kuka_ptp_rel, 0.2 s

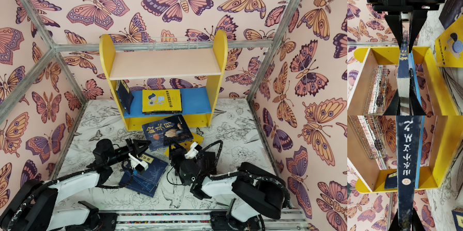R joints 59 86 23 62 38 93, 282 -39 193, 93 36 0, -3 7 -100, 13. L joints -25 73 22 45 39 94, 272 64 200, 45 -89 -7, -3 7 -100, 13. Camera -130 -55 882, 64 0 -77, -1 -100 -1

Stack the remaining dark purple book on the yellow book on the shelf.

R: PTP_REL {A1 0.00, A2 0.11, A3 -0.02, A4 -0.27, A5 0.01, A6 -0.37}
R: GRIP(0.0)
L: PTP_REL {A1 0.02, A2 0.34, A3 -0.25, A4 1.39, A5 0.06, A6 -0.50}
L: GRIP(38.3)
